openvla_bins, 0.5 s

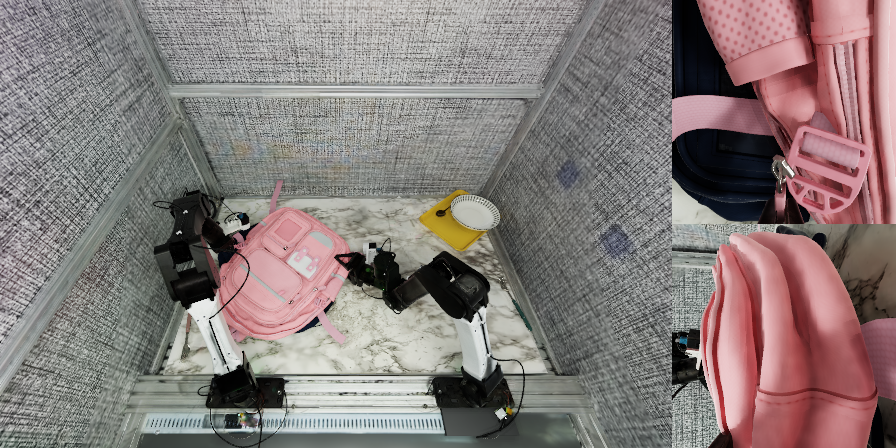R 15 131 952, -81 -28 51, 22 67 71, 55. L -366 84 964, 20 52 83, 64 57 -51, 5. Camera 886, 0 -64 -77

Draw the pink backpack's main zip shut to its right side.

127 129 127 128 126 128 42 121 172 93 118 103 92 0
